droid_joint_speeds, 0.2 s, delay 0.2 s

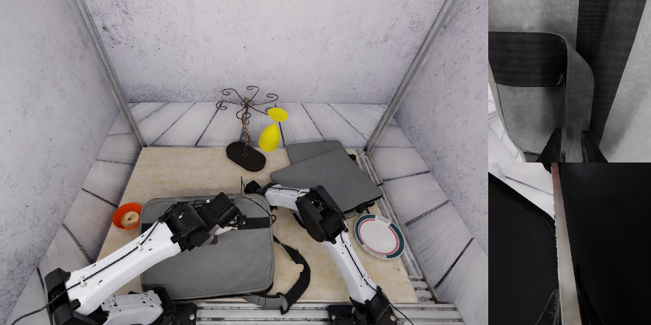R joints 39 143 102 -49 -77 4, 254 105 54, -61 76 -23, 9 -22 -97, 16. L joints -51 67 65 -68 -31 38, 221 175 215, 59 10 -80, -80 -10 -60, 17. Camera -128 63 876, 66 0 -75, 0 -100 1

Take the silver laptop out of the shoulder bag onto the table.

[-0.11, 0.14, 0.32, -0.61, -0.05, -0.85, 1.00, 0.01, -0.02, -0.02, 0.03, 0.00, 0.03, 0.97]
